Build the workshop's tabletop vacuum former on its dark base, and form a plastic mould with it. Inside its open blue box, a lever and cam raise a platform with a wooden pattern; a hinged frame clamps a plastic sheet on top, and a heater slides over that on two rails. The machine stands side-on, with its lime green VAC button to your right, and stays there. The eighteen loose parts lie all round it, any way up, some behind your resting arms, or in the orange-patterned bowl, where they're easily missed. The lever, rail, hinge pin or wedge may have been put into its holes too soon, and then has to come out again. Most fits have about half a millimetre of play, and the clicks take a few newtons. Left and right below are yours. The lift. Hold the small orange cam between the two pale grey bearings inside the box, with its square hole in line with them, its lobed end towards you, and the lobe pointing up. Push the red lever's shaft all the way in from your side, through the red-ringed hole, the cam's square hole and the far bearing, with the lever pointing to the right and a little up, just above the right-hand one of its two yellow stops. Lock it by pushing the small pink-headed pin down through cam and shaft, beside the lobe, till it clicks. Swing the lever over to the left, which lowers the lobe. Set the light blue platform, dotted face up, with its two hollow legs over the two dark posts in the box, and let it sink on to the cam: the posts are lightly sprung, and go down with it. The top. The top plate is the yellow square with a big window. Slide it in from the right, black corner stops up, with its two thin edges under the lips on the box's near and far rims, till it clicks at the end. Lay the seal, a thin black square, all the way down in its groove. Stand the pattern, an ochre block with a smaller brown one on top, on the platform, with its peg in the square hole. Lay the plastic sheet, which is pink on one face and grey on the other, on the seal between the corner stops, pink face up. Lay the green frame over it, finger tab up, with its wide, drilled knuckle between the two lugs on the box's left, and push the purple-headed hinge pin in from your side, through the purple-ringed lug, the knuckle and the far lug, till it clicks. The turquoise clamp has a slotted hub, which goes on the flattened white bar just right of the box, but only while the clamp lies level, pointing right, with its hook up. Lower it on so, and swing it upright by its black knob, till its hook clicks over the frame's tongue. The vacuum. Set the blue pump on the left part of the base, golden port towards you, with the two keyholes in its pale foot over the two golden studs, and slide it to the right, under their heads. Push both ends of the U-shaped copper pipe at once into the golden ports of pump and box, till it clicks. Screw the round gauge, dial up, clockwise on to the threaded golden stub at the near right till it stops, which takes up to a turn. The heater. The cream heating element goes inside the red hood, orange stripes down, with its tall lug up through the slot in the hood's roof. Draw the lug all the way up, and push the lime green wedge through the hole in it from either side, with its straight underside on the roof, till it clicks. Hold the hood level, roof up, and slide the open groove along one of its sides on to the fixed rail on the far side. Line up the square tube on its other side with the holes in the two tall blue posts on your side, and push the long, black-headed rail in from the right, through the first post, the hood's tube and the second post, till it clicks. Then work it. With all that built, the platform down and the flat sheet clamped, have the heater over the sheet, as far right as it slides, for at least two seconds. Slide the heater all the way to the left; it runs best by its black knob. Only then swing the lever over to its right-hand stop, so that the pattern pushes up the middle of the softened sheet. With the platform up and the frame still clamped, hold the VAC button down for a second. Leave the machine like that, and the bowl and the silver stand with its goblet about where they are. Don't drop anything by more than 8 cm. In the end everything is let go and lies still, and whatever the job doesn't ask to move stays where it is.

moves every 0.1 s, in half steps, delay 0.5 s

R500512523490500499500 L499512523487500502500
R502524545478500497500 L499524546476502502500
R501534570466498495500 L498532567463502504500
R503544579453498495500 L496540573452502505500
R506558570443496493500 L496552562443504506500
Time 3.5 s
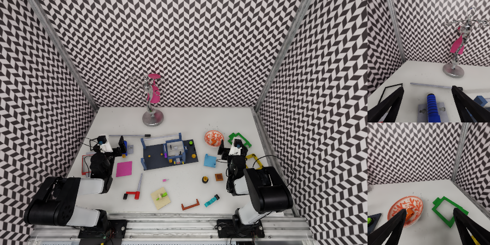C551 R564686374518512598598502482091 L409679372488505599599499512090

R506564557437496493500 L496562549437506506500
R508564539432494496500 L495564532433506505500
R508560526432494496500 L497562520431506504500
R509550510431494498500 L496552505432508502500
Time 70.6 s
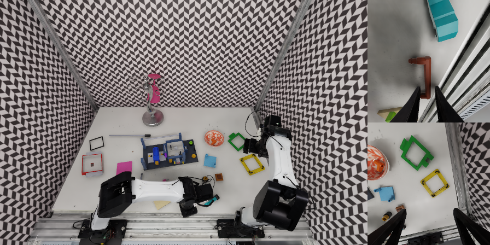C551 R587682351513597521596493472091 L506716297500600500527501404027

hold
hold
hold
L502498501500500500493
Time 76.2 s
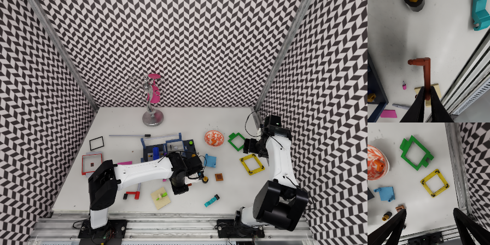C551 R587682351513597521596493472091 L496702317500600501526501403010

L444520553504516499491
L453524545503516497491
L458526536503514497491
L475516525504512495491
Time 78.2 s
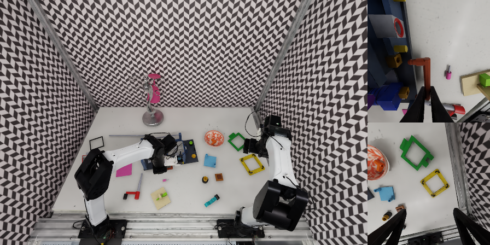C551 R587682351513597521596493472091 L472709341499600502516502401010

L499510510
L499508508
L500504506
L503500503
hold
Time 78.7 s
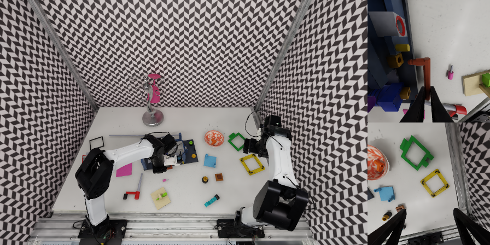C551 R587682351513597521596493472091 L472710342498600502516502401010

hold
hold
hold
L501500504
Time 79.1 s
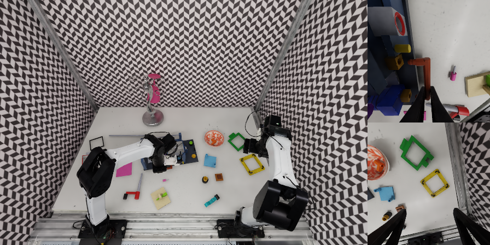C551 R587682351513597521596493472091 L472711342498600501515502401010

L502500507499500497491
L499500508
L496502505
L497502503
L499502502
L501502504
L501502504
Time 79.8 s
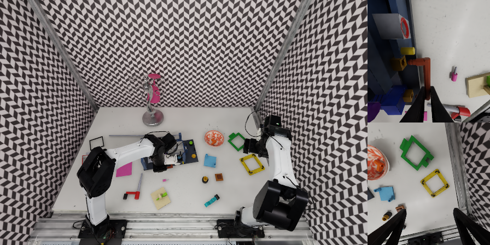C551 R587682351513597521596493472091 L472710344499600502515502401010

L499502504
L499502504
hold
hold
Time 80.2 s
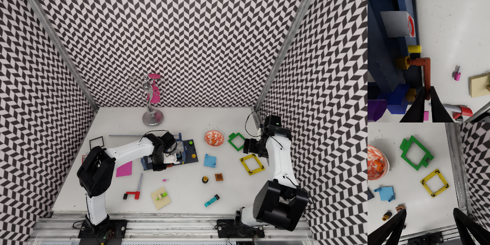C551 R587682351513597521596493472091 L472710345499600503515503401010

hold
hold
L501500503
L502500507
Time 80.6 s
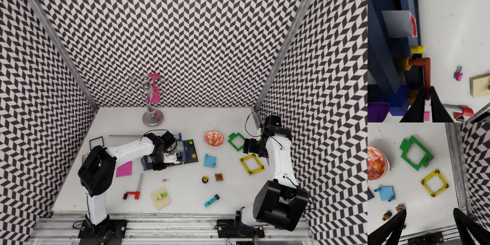C551 R587682351513597521596493472091 L472711346499600502515502401010

L501500509
L501500509
L501500509501502498491
L501500511
L500500513504500499491
L501500515
L501500515506498500491
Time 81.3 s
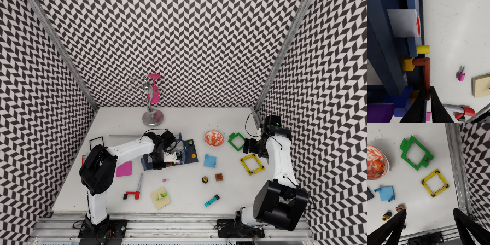C551 R587682351513597521596493472091 L471711347499600501515501401010

L500500517506500500491
L500500517506500500491
L499500515506498500491
L500500513506498500491
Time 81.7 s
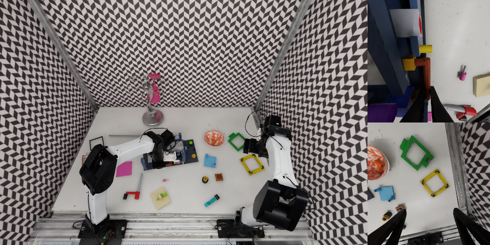C551 R587682351513597521596493472091 L471711348499600501514501401010

L500500513
L500500513
L500500513
L500500513
L501500511
L501500511
L501500511
L501500511
L501500511
L501500511
L500498506502500501491
L500498500500500500491
hold
hold
L499498502500500500514
L499498502500500500507
L500498500500500500505
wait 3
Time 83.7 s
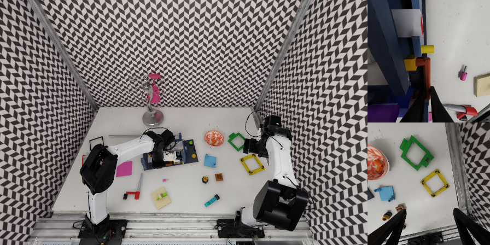C551 R587682351513597521596493472091 L471711348499600501514501401010

hold
L501484498
L501470496499502502500
L496444501500502500500
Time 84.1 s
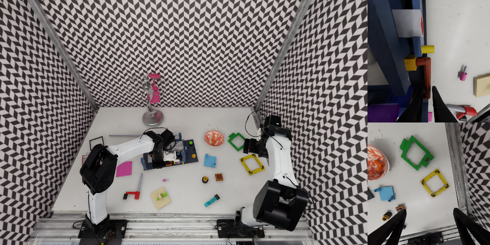C551 R587682351513597521596493472091 L471711348499600500514500401017

L488424504501502498500
L512422479496506488521
L539418465496510480521
L567432458498510476512
L585454438491510478500
L582482422482510483500
L586494415478510484500
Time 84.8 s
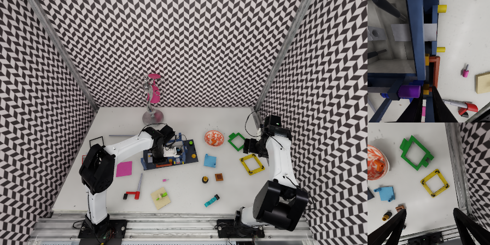C551 R587682351513597521596493472091 L472705352500600505515505401021

L585502417477506486500
L590508415475506487500
L567514421475506492500
L565516421473506493500
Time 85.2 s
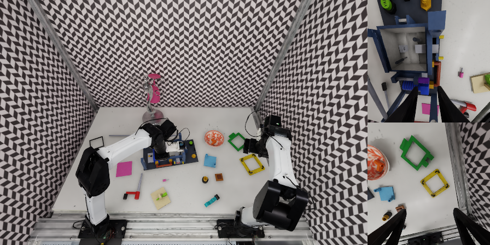C551 R587682351513597521596493472091 L479695354509599515513514402036

L568514420475504493500
L584512417475506493500
L564516418474506495500
L562518418473506497500
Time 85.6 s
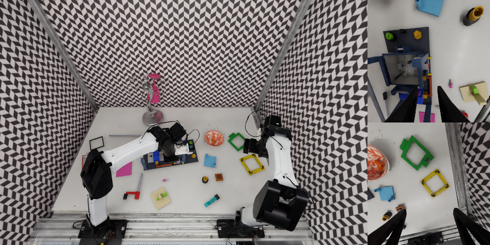C551 R587682351513597521596493472091 L492692349517597516511514402036

L561518420473504499500
L573518417473506499500
L554520415474506502500
L539526410471506505500
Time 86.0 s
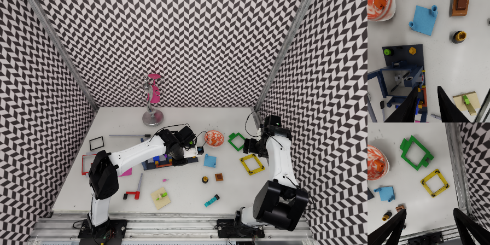C551 R587682351513597521596493472091 L504691345521596516510514402036

L529526415472506507500
L532526420473506505500
L528528419474506508500
L518528422474506508500
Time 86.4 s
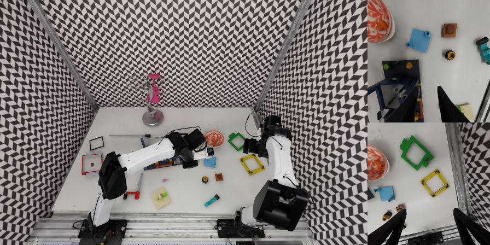C551 R587682351513597521596493472091 L516691342527595516510514401036

L509534429473506510500
L501538435475506511500
L498542438475508511500
L498544438475508511500
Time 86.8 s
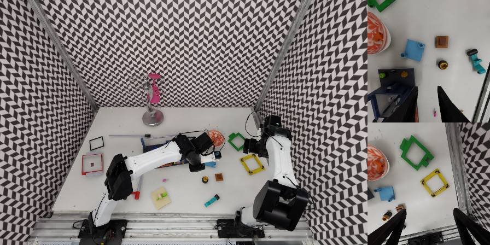C551 R587682351513597521596493472091 L523691339529595515510513401036

L501544437476508509500
L502546437476508509500
L501542437476508509500
L496540437476508509500
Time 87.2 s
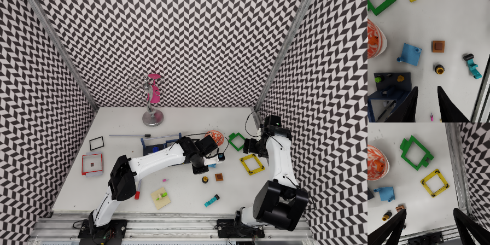C551 R587682351513597521596493472091 L526692337529595514511512401036

L494536437476508509500
L492536438476508509500
L490536435475510511500
L490536435475510511500
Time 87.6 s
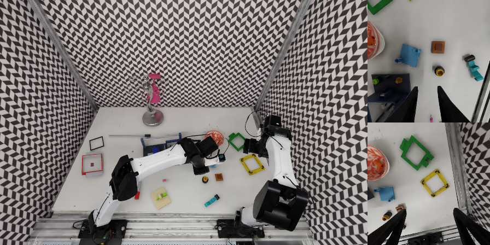C551 R587682351513597521596493472091 L527694337529595514511511401036

L490530442478508509500
L489524458482506509500
L489516477487502506500
L492506491494500504500
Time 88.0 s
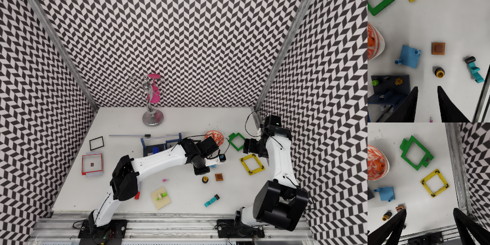C551 R587682351513597521596493472091 L528695337530594514511511401036

hold
L499498502
L502496505
L502496505
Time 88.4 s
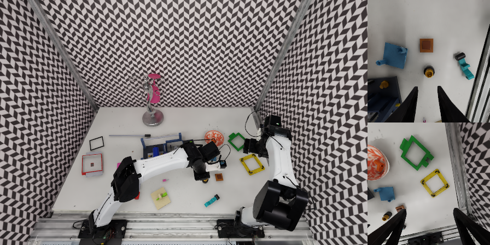C551 R587682351513597521596493472091 L527698330527596505507503400036

L502496505
L502496505
L502496505
L502496505
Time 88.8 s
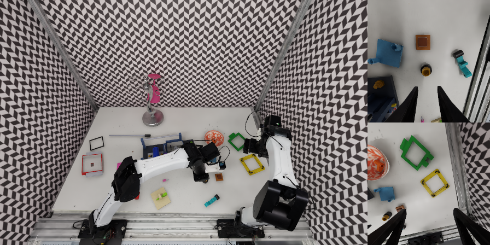C551 R587682351513597521596493472091 L526699328525597503507501400036

L502496505
L502496505
L506502508503486497500
L508506513503474497500
L511518512503476497500
L510530508503484499500
L509542503502492501500
L509550499
L508540496
L508534496
L508528496
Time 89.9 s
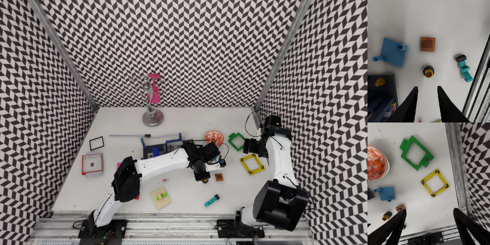C551 R587682351513597521596493472091 L527699330526596506516501401036

L505528498
L503528497
L502528494
L502528494
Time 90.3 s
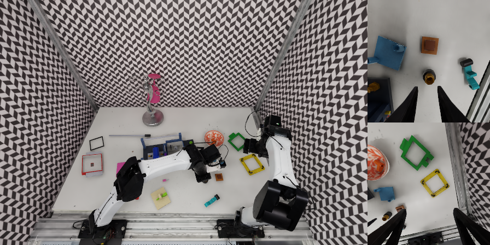C551 R587682351513597521596493472091 L529704331526596506518501402036

L502528494
L502530494
L501526496
L499520496
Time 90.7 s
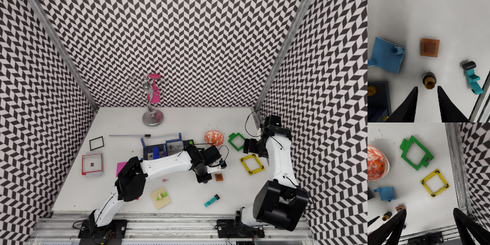C551 R587682351513597521596493472091 L530706331527596506518501402036

L498516495
L498514495
L498514495
L498512495
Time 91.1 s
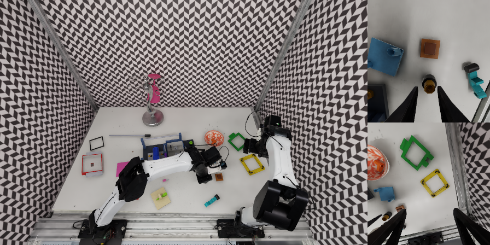C551 R587682351513597521596493472091 L530708331527596506518501402036

L498510495
L499506496
hold
hold
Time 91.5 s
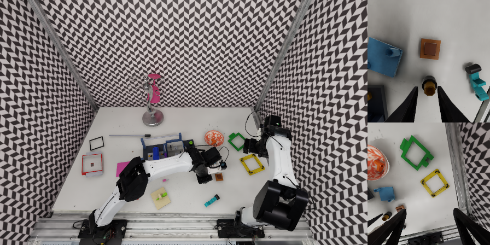C551 R587682351513597521596493472091 L531709331526596506518501402036

hold
hold
L500498500500500500494
L500498500500500500494
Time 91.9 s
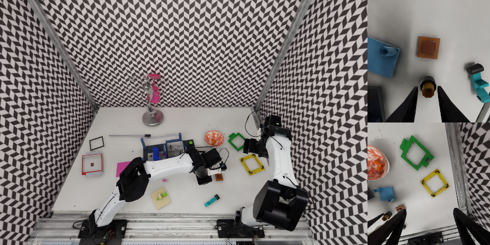C551 R587682351513597521596493472091 L530711330526596506518502402036

hold
hold
hold
hold
L500498500498500499493
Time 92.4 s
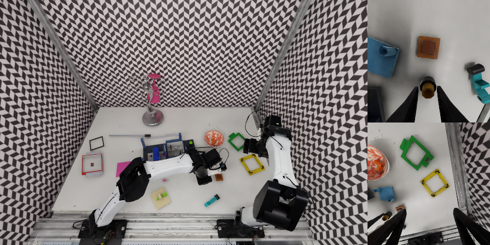C551 R587682351513597521596493472091 L530711330526596507518502402033

L500498500500500500493
hold
hold
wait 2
L500498500500500500494
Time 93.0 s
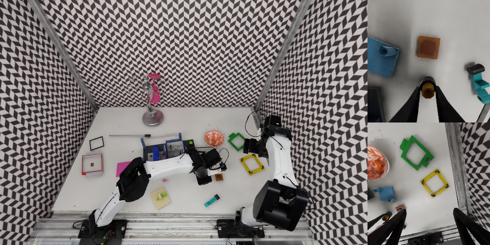C551 R587682351513597521596493472091 L530711330526596507518502402027

L499498502500500500494
hold
hold
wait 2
L500498500500500500490
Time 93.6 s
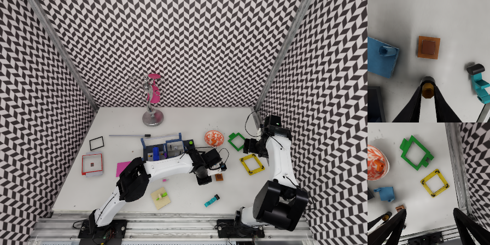C551 R587682351513597521596493472091 L530711330526596507518502402022

L500498500500500500490
L500498500500500500490
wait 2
L500482500
L500464500
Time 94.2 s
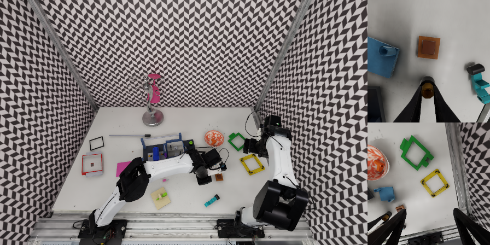C551 R587682351513597521596493472091 L530711330526596507518502402021

L502448501
L500440500
L498456499
L494474498
L494486498
L496490499
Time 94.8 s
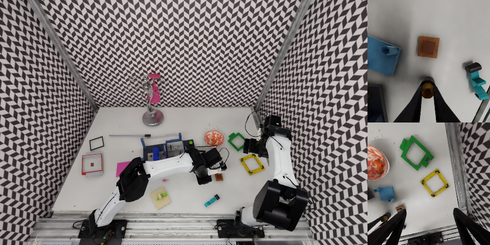C551 R587682351513597521596493472091 L530709330525597506518502402021

L500488500
L502488501
L502488501
L502488501
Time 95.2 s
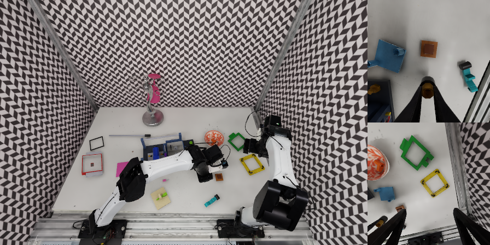C551 R587682351513597521596493472091 L530704330525597506518502402021

L502488501
L502488501
L502490501
L502490501
L502492501
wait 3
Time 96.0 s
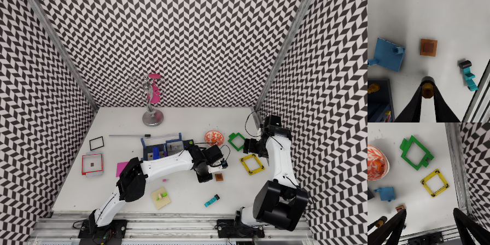C551 R587682351513597521596493472091 L530703330524597506518502402021

hold
L501482504497496497490
L502460511496492494490
L507450523491480484490
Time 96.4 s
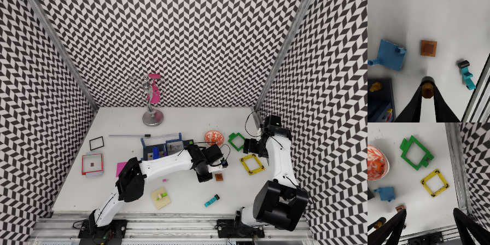C551 R587682351513597521596493472091 L530702330525597507518502402021

L511450529487470476490
L508468532479464474490
L512480538477460469490
L515492537473460468490
L518494534474462466490
R482504521510498508477 L522488535474464464490
R464506543521498513477 L522480535476464460490
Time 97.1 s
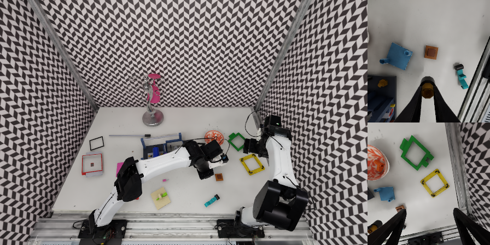C551 R587682351513597521596493472091 L531695333531595507527499404021

R447508562531496521468 L521474537474464459490
R432506574538494526479 L519470538474466457490
R449496563535496521489 L519474530480476466490
R444486565538496524500 L516474529480478466490
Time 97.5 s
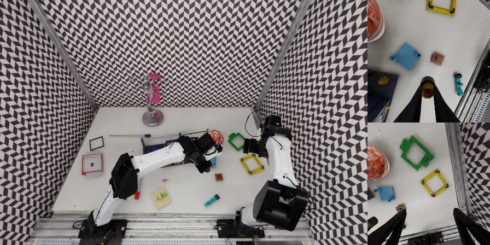C551 R587682351513597521596493472086 L531694339542591505545484412021

R438482570542494525500 L513472530478476465490
R446482558535494521500 L509478522483482471490
R438478557536490525500 L507472530481480468490
R431474559539490528500 L505468534479478463490
